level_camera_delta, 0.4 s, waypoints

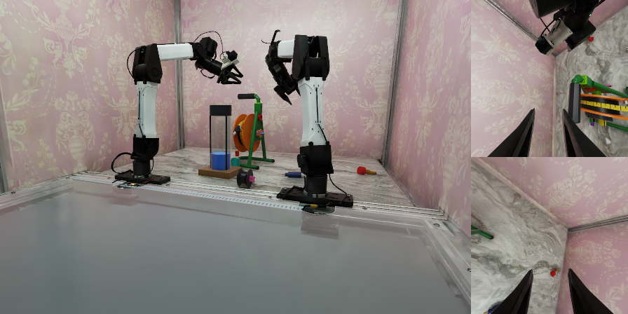R 254 -27 1200, 54 65 54, 78 -63 -3, 50. L 17 -115 1270, 90 38 19, -18 74 -65, 40. Camera 273, 0 19 98, 100 0 0

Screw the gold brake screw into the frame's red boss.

R577563468526551520499 L491551491509495535501
